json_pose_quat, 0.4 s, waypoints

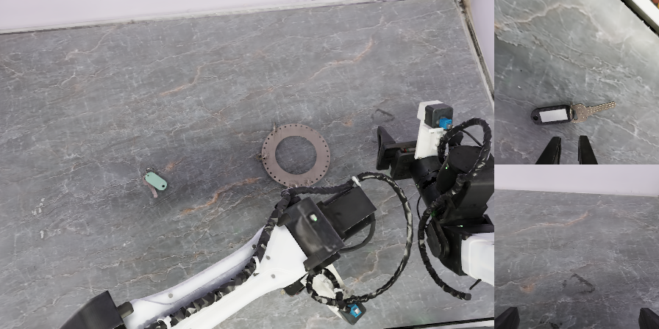R 386 -314 90, 92 1 -39, 2 -100 3, 90. L 165 -87 61, -14 -9 -99, -59 81 1, 13. Camera 127 3 741, 33 -3 -94, -11 -99 0
{"right": {"position": [0.386, -0.314, 0.090], "rotation": [0.009, 0.834, 0.018, 0.551], "gripper": 0.090}, "left": {"position": [0.165, -0.087, 0.061], "rotation": [0.078, 0.310, -0.947, 0.021], "gripper": 0.013}}

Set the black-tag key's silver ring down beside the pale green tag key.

{"left": {"position": [0.161, -0.090, 0.042], "rotation": [0.077, 0.302, -0.950, 0.020], "gripper": 0.012}}
